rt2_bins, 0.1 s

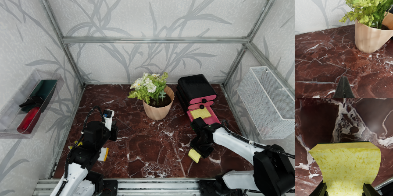R 171 -224 47, -1 0 -100, -76 -65 1, 48. L 264 224 208, 86 -28 -43, -30 -95 1, 0. Camera -131 57 882, 64 0 -77, 0 -100 0

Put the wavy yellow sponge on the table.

0 127 129 125 128 128 130 142 128 128 128 128 128 128 255
